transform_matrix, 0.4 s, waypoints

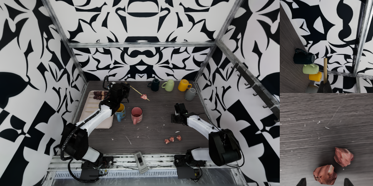R 287 -260 46, 41 -3 -91, -6 -100 1, 52. L 446 105 279, 91 -33 -25, 20 -18 96, 3. Camera -128 41 909, 62 -2 -78, -2 -100 1
right matrix: 0.909 -0.057 0.413 0.287 -0.050 -0.998 -0.028 -0.260 0.414 0.005 -0.910 0.046; gripper: 0.052
left matrix: 0.364 0.202 0.909 0.446 0.927 -0.178 -0.331 0.105 0.095 0.963 -0.252 0.279; gripper: 0.003

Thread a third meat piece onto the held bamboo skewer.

right matrix: 0.910 -0.062 0.409 0.286 -0.054 -0.998 -0.030 -0.260 0.410 0.005 -0.912 0.041; gripper: 0.047
left matrix: 0.372 0.202 0.906 0.446 0.923 -0.181 -0.339 0.105 0.095 0.963 -0.254 0.279; gripper: 0.000
